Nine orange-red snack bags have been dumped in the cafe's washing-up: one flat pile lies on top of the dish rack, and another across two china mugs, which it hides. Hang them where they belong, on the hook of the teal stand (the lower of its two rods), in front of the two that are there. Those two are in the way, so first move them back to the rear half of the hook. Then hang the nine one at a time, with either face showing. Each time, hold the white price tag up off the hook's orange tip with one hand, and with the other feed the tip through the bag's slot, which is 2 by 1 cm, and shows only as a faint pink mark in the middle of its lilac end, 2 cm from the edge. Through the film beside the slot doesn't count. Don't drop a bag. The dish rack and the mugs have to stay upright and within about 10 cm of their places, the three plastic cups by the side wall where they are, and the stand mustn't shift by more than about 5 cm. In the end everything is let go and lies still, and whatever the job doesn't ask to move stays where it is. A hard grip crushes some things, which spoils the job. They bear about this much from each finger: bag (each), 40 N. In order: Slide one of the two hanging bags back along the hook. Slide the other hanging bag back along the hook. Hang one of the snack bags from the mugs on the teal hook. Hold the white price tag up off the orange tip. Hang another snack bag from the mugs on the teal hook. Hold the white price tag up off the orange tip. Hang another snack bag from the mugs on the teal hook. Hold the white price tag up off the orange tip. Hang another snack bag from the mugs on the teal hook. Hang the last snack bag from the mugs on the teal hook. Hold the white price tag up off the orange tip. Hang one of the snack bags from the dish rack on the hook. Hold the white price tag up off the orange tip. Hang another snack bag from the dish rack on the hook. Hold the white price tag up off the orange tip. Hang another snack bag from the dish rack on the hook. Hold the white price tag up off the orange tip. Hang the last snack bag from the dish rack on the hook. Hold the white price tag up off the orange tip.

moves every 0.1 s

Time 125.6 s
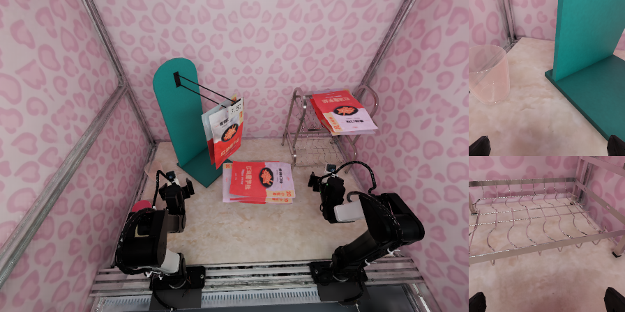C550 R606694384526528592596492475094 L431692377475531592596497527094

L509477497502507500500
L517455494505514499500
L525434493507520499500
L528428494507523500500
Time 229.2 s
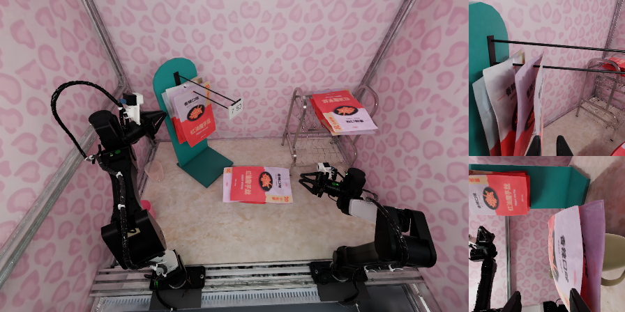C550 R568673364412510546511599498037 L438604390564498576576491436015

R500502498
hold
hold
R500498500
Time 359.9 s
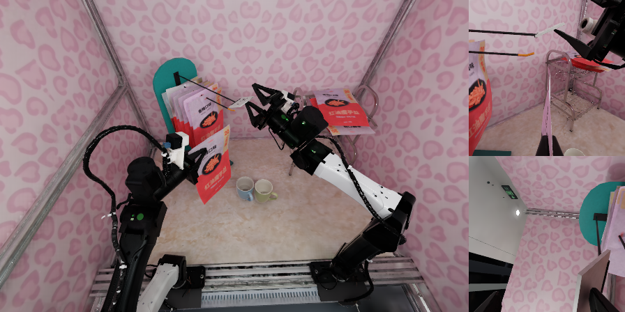C550 R510582379434466567476594525069 L477607348564498577576493436003

R498503502
R499502502
R499502501
R499502501
R499502501
R499502501 L509500512
R499502501 L519499523
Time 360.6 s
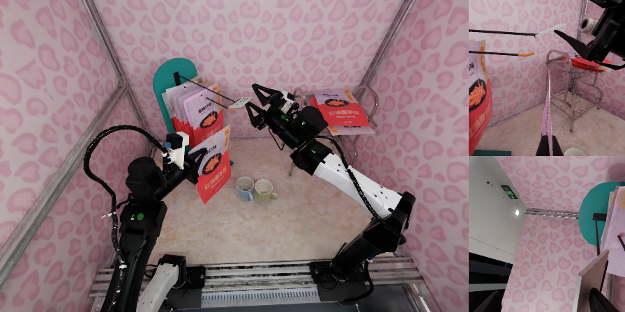C550 R510582379434466567476594524069 L478607348565499576576493435003

R499502501 L519498524
R499502501 L519497532
R499502501 L518496535503496499500
R499502501 L514488526505496499500
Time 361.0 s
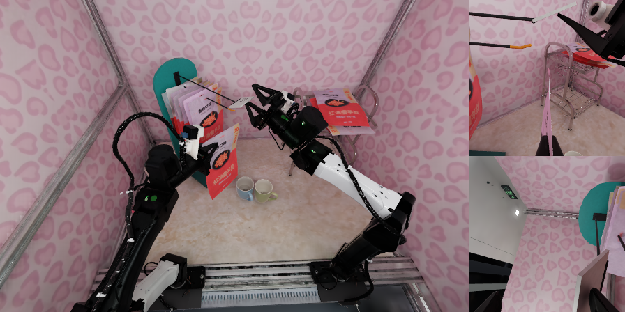C550 R510582379434466567476594524069 L486611359566505575575490435003

R499502501 L517483527507498498500
R499501501 L518481529507498498500
R499502501 L516482526507498498500
R499502501 L515484526506498498500
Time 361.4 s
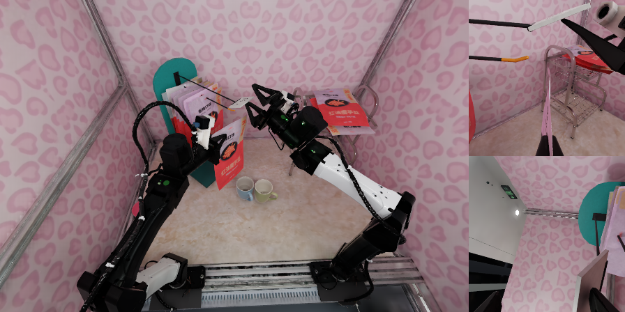C550 R510582379434466567476594524069 L492610367566504575575491435003

L512484523506498498500
L511481522506498498500
L510481520506499497500
L508483515506499497500
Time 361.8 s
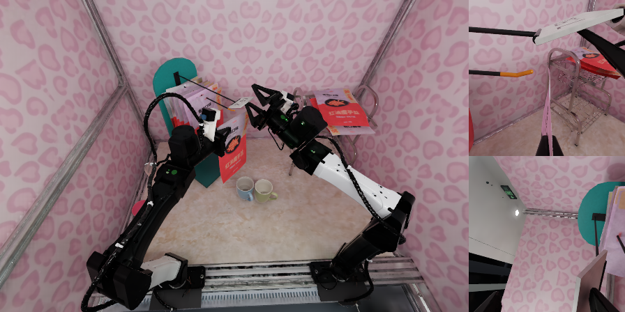C550 R509582379434466567476594524069 L496609374565504576576492436003

L505480516505499498500
L503476518505499498500
L501477514505500498500
L500486507503500498500
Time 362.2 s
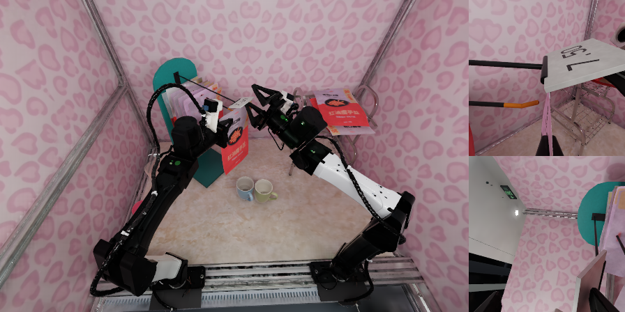C550 R509582379434466567476594524069 L497604379564501576576493436003

L499494502
L499496502
L499496502
L499496502
L499496502
L499496501
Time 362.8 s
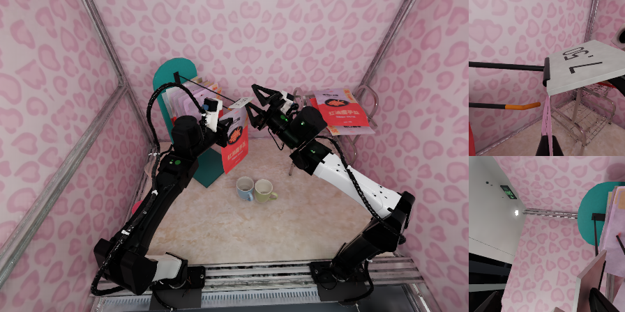C550 R509582379434466567476594524069 L497604379564501577576493436003

L499496500
L500495499
L500496499
L500497499
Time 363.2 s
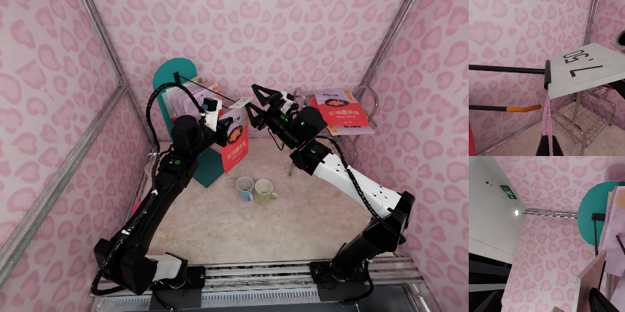C550 R509582379434466567476594524069 L497603379564500576576493436003

hold
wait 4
L500501502
L500502504
L497502505500499501500
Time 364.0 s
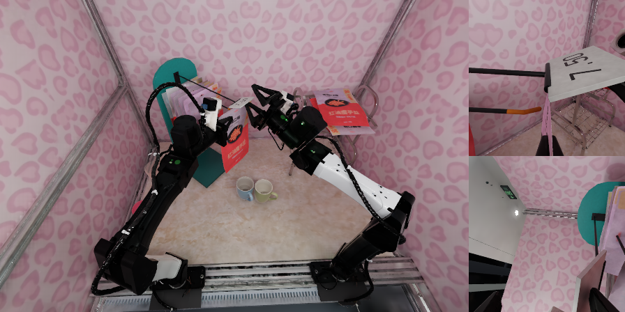C550 R509582379434466567476594524069 L497603379564499577576493436003

L494502507500498501500
L492502507500497501500
L492501507500497501500
L493503507
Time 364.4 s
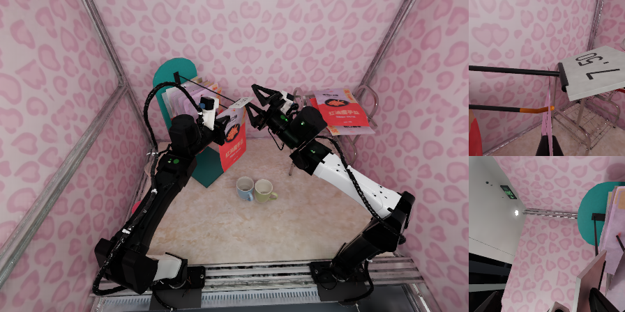C550 R509582379434466567476594524069 L495603381563499578578493438003

L493504508
L494505509
L496504507
L496504507500501500500
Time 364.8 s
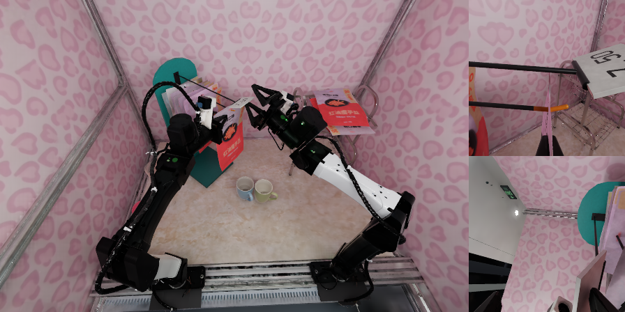C550 R509582379434466567476594524069 L492603383562499579579493439003

L496504506500503500500
L496505506500504500500
L499504504500503500500
L502504501
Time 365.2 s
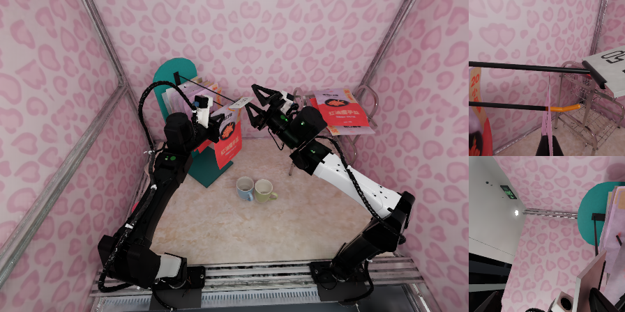C550 R509582379434466567476594524069 L490604385563498578577493437003

L504504500
L503504501
L502504501
L502504501
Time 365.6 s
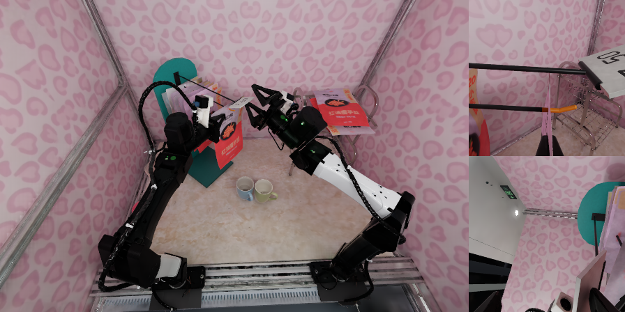C550 R509582379434466567476594524069 L491603385564498577576493436003

L501504501
L501504501
L500504501
L500504501
L500504501
L500504501
L500504501
L500503501
L500503501
L500503500
L500503500
L500503500
L500502500
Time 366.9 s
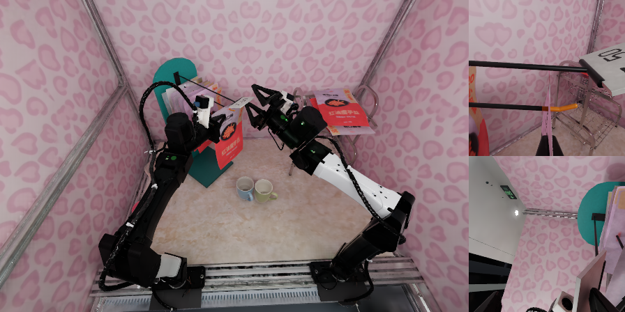C550 R509582379434466567476594524069 L491604385564499577576493436003

hold
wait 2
R500510500 L489500509
R501520501 L477501519
R501523500 L472500525
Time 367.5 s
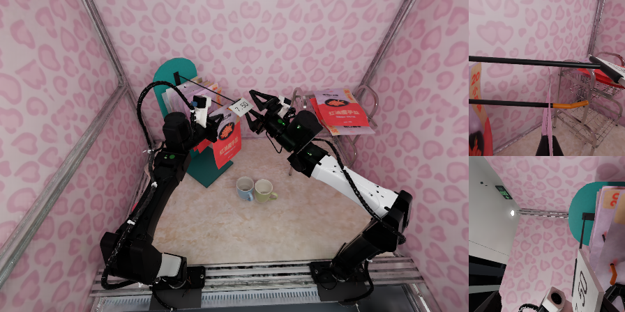C550 R508590381433470568479595521069 L488605388565498576576493435003

R500518500503500503500 L469497527
R499511501507500507500 L470497526
R506512496506501505500 L475497521
R511518492502501502500 L480497517
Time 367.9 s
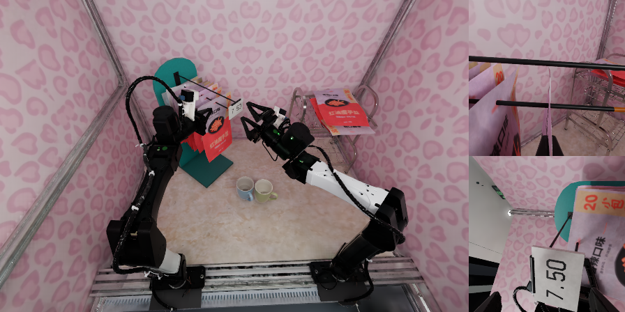C550 R507601382433471568479596521069 L478605396564498577577493436003

R526513489499504500500 L486498511
R542497485499507501500 L489497509
R553480481501508503500 L489497508
R558478483500510503500 L491497507499500500511
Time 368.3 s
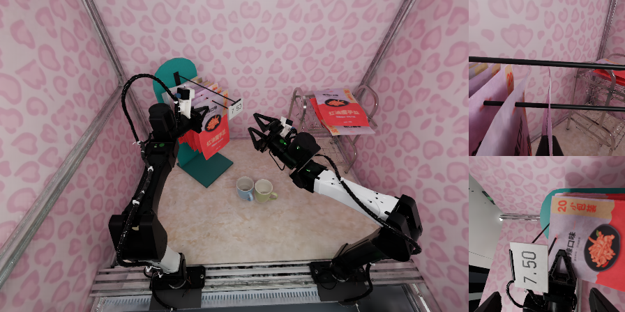C550 R513608379434476571483597517069 L476605399565498576576493435003

R555488487498510501500 L494497504499500500511
R551501490495510499500 L496499503498500500507
R537506495494508498500 L497507504495500500500
R537507494494508498500 L490512494493500500500
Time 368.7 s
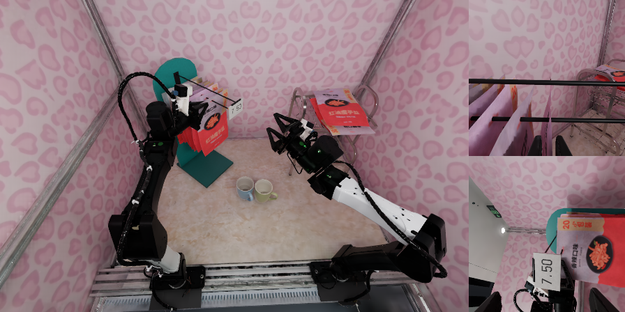C550 R530606376442477578483597516069 L474601399565493576576497435013

R540506493494508498500 L483514484492500501500
R548507491493509497500 L477514474492500501500
R539502491495507498500 L483514474492500500500
R538502490495507498500 L485515472492501500500
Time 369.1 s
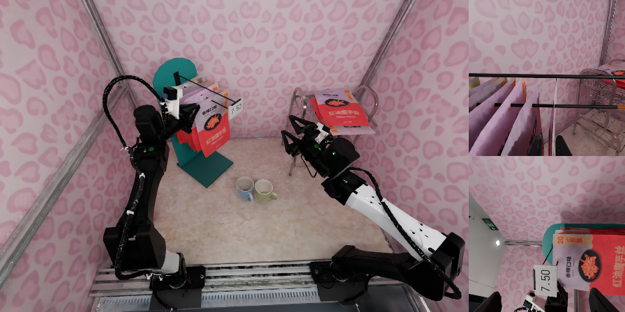C550 R543607374449482584486598513069 L468599392563492577577498436013

R538508490494507498500 L486519473491502500500
R544513491492508497500 L481523472490502499500
R535508491494506498500 L486522478489501499500
R533506489494505498500 L488521477490502499500
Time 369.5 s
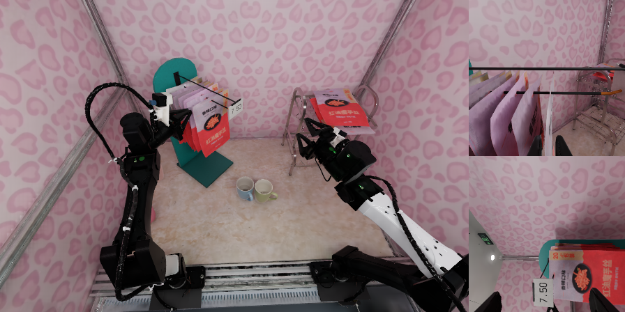C550 R556609372458487590489599509069 L462598384563491577577500437013

R534509489493505497500 L488521476490503499500
R541512489492506497500 L483524474489502498500
R531509489494504497500 L488522480488502498500
R529509490494503498500 L496521488489502498500
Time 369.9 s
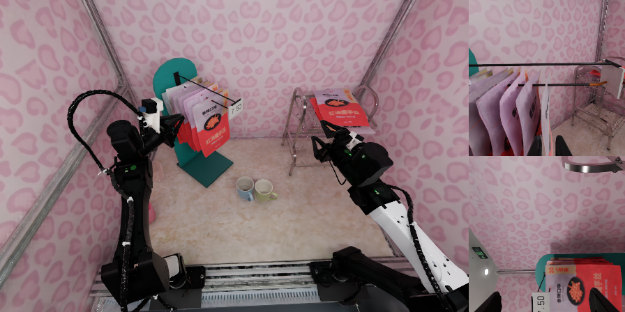C550 R568610370466493594491600505069 L457598376563491577577501436013

R531512494492504497500 L501522496488503497500
R539513495491506497500 L500524501488502497500
R541511499491507497500 L499524502488501497500
R538506501492506497500 L498524503488500497500
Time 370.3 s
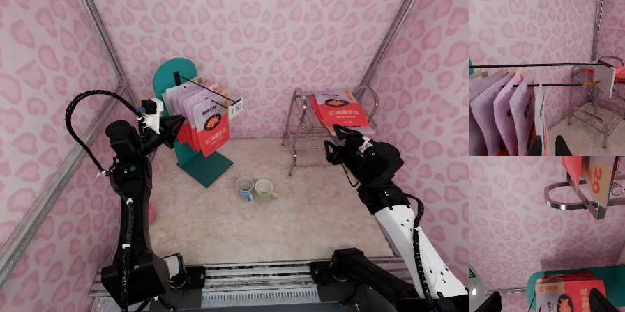C550 R581616372475502597494600497069 L458598375565491575576501435013

R535501503493506497500 L498524503488500497500
R533497510493507496500 L498522503489500497500
R532498515493507495500 L499516502491500498500
R533499518492508494500 L500510501494500498500
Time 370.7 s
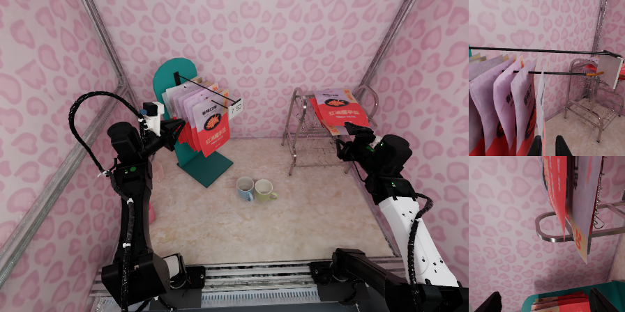C550 R595619377488513598494599487069 L457603376565497576576494435013

R523498512495505495500 L500505500497500499500
R520496510496505495494
R518493509497505495494
R521490510497506495488
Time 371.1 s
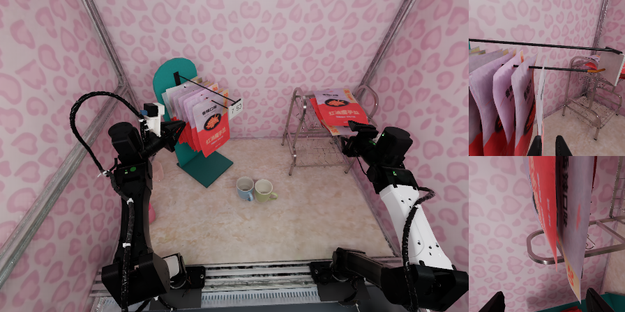C550 R602621382494520598495598480061 L457604376565498576576492435013

R520491509498506495488
R518492506498506495488
R515492504499505495488
R513490503499504495488
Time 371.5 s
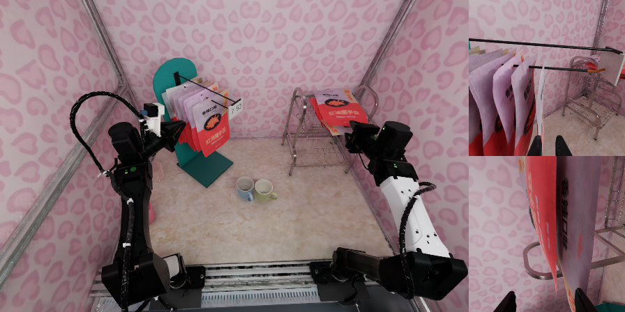C550 R606622386498524597496597476043 L457604376565498576576492435013

R513490502500504496491
R512489502500504496500
R512490502500504496500
R512490502500504496500
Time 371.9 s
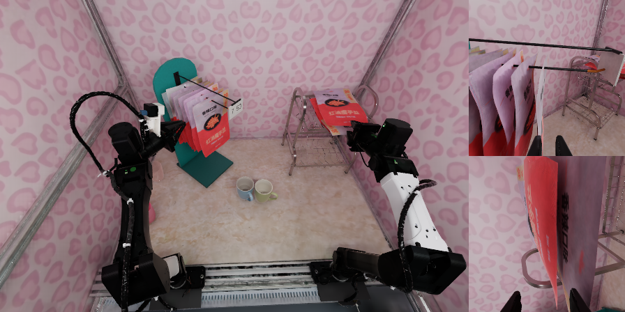C550 R608622388501526597496596474037 L457604376565498576576492435013

R510489500501503496500
R507489498501502496500
R505488497502502496500
R505487497502501497500
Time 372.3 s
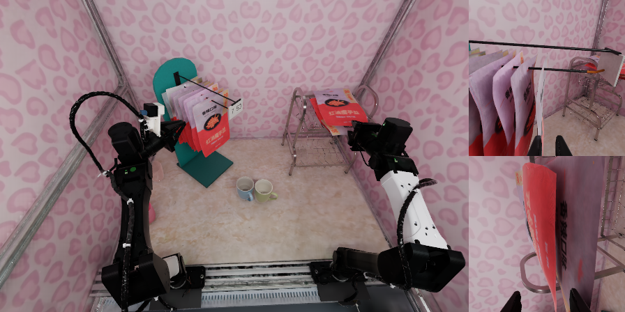C550 R610623388503527596496596473037 L457603376565498576576492435013

R504487497502501497500
R504487497502501497500
R503490497502501497500
R502495498
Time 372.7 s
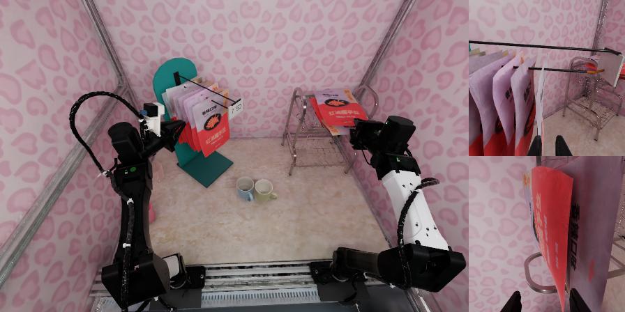C550 R610620388504525597498597475037 L457603376565497576576492435013

R501498498
R501498498
R500498498
R500497499
R500497499
R500497499
R499498499
R499498499
R499498499
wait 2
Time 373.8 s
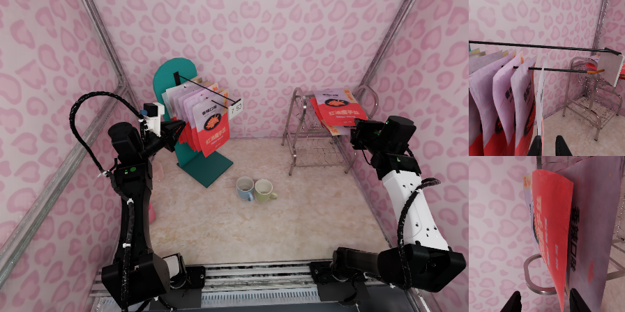C550 R611620388505526597498597475037 L457603376565497576576492435013

hold
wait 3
R506503505499501500500
R511507510497503500500
R515510514496504500500
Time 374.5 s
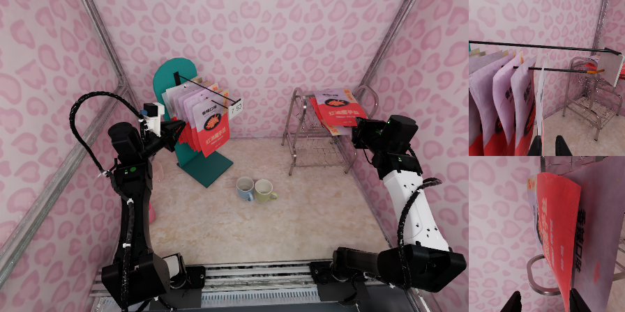C550 R612618388506524597499597476037 L457603376565497576576492435013

R516515516495504501500
R515519515494503501500
R511516511495502501500
R509512509496502501500
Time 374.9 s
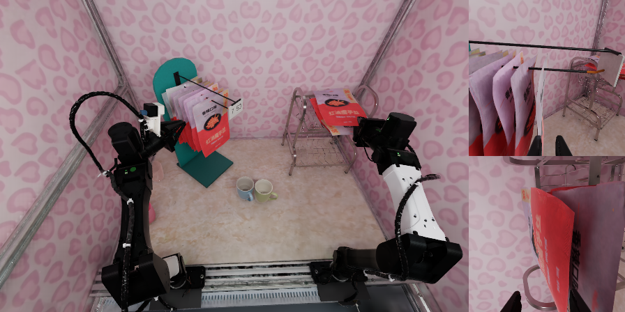C550 R616621391509528596497596473037 L457603376565497576576492435013

R508511509497502500500
R509512510496502500500
R510514511496502500500
R510513511496502500500
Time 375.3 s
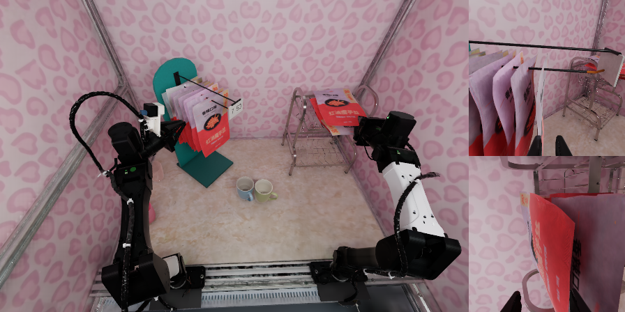C550 R617621393510529595497596472037 L457603376565497576576492435013

R508513509496502500500
R506511507497501500500
R505510505
R504510505
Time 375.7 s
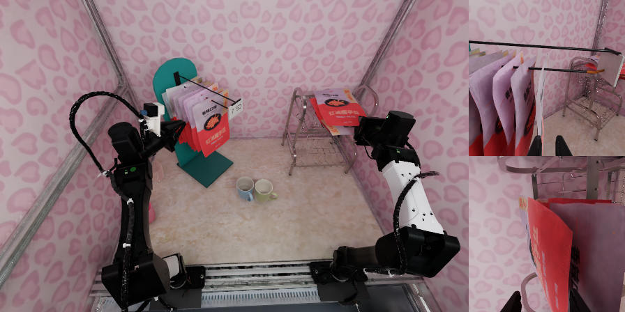C550 R618622394511529595496596471037 L457603376565497576576492435013

R503510505
R503510505
R503509505
R502506503
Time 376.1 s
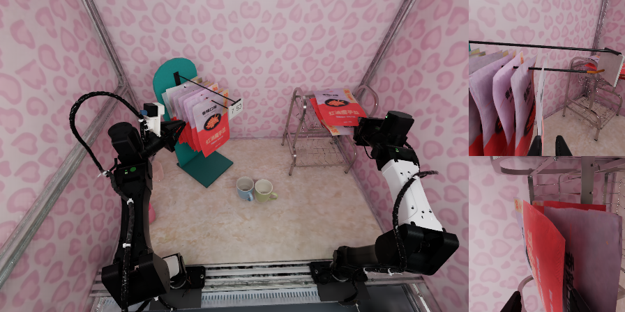C550 R619624395512531594496595469037 L457603376565497576576492435013

R500503501
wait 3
R492500501500498500500
R484500503500496500500
R478500504500494500500
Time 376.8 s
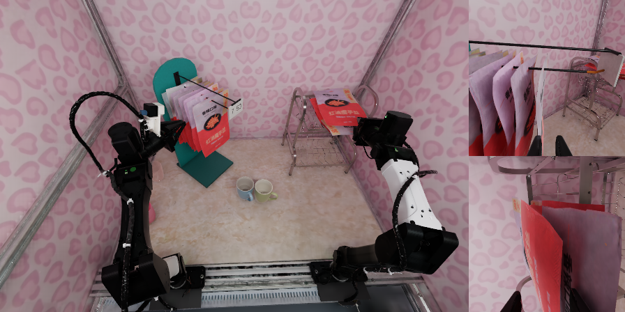C550 R618624395511531594497595469037 L457603376565497576576492435013

R473500505500493500500
R480500503500495500500
R488500508500497500500
R494500512
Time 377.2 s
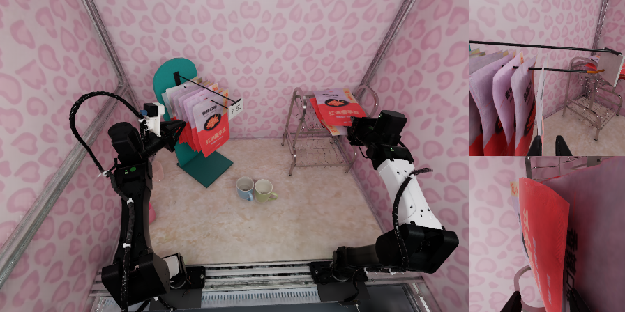C550 R613625397506532595498595468037 L457603376565497576576492435013

R496500512499498501500
R496499512
R496500510
R495500510
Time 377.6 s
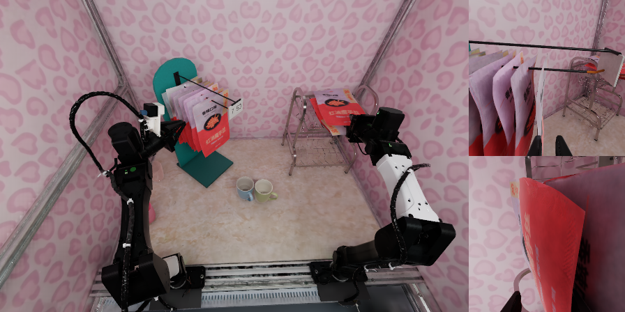C550 R613624400506532594498595468037 L457603376565497576576492435013

R495500510
R494500508
R494501506
R494500503508498500500
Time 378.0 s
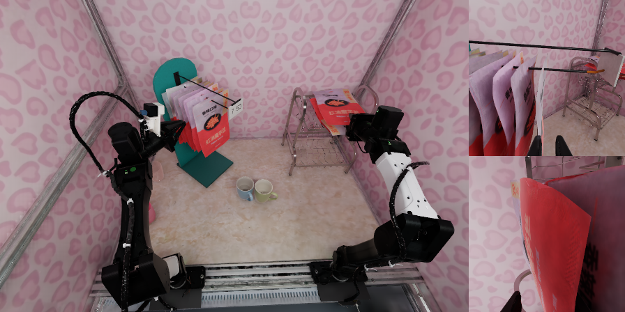C550 R613624401506532595498595468037 L457603376565497576576492435013

R494498501516499499500
R494497499524499499494
R494495498527499500494
R494492500522498500488
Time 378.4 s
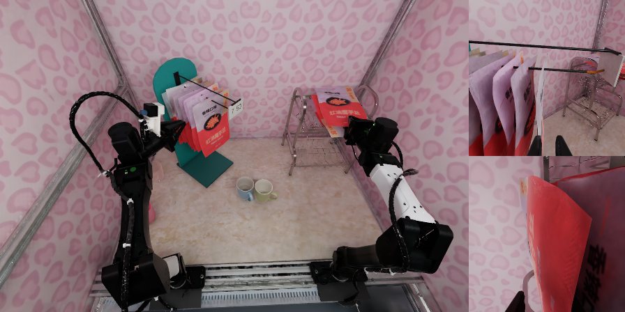C550 R613625401507516599500599484031 L457603376565497576576492435013

R495491501515498500488
R495494502509498501488
R496499501504499501489
R496502501502499501491
